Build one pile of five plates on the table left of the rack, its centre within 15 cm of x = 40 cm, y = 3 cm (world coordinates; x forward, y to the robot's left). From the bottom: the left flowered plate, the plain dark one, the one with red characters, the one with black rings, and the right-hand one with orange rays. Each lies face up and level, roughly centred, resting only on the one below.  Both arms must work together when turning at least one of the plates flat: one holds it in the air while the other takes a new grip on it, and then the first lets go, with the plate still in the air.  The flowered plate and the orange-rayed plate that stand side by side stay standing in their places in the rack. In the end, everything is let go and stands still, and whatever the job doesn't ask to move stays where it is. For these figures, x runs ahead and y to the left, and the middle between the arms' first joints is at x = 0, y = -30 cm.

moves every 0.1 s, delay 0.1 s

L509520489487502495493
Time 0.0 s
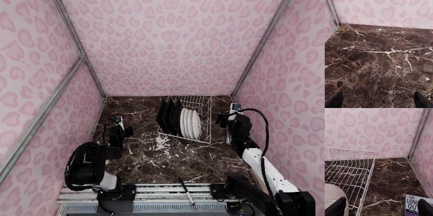C551 R594654370511528595599497489094 L434691374492540591600499510093

L519539477473505490493
L534520482472508484475
L544489493478510480478
L553457501485511477467
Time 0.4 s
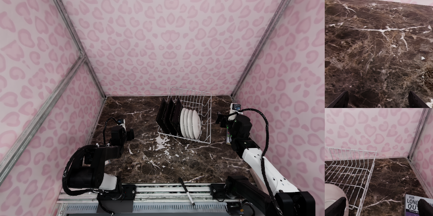C551 R594654370511528595599497489094 L442697370503559581599490504069

L556446500486511475477
L558445493483511474473
L559446488481512475483
L562445484480513475488
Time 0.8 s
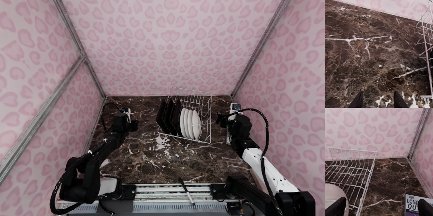C551 R594654370511528595599497489094 L460676374527562574594467493033

L564444482481513476500
L566447482482514477500
L567453484482515479500
L559465489483513483500
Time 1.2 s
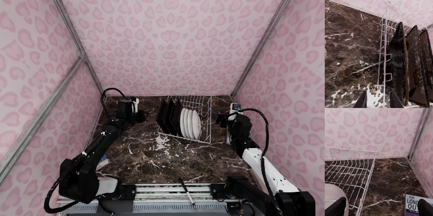C551 R594654370511528595599497489094 L481656372552561560582445484031

L552471493486512486500
L535481495490508490500
L523486496493505493500
L511491496496502496500
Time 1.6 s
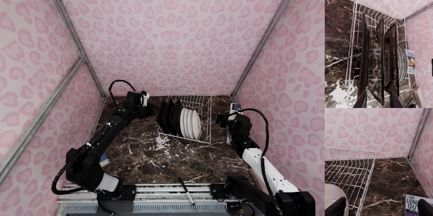C551 R594654370511528595599497489094 L494650371564560547574435482031

L506491498498501497500
L504491499
L504491500
L503491500
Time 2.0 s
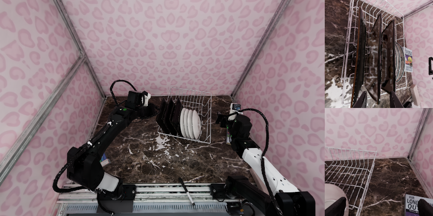C551 R594654370511528595599497489094 L495650371565560546573434484031

L503491500
L503492500
L502495500
hold
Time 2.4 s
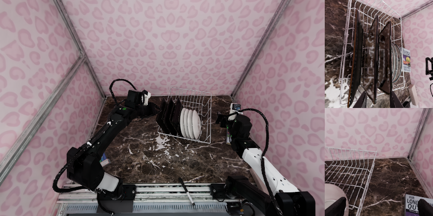C551 R594654370511528595599497489094 L496648371566559546572433483031

hold
hold
hold
hold
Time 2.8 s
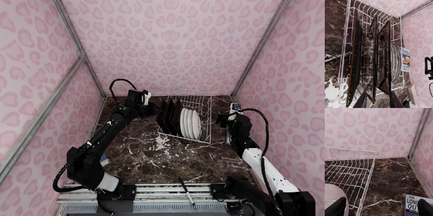C551 R594654370511528595599497489094 L496648371566559545572433483031

hold
L503504500
L505508500
L512519500501501501500
L516529501
L518536501
L517535502502498502500
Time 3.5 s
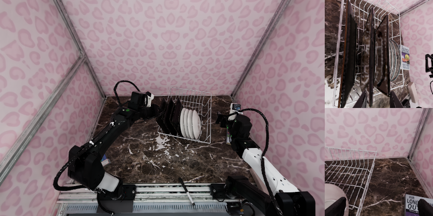C551 R594654370511528595599497489094 L502654369568560542571433481031

L516528503503497501500
L515523504504497500500
L511518505504497500500
L506515505503497500500
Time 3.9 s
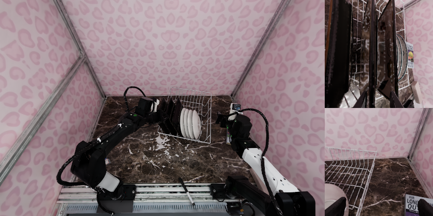C551 R594654370511528595599497489094 L508662367568561542572433481031

L502510505503496500500
L499507505503497500500
L498507504502497501470
L497507503502498501470
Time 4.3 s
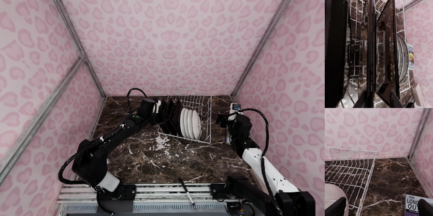C551 R594654370511528595599497489094 L509663368567560544572433481010

L498506502502498501489
L499505501502499500495
L499505501502500500495
L500505500501500501495
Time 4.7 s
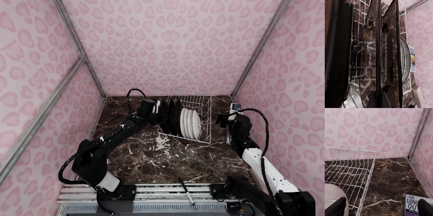C551 R594654370511528595599497489094 L508663369566560545572433482007

L500500500
L500495499
L499480499
L498466499
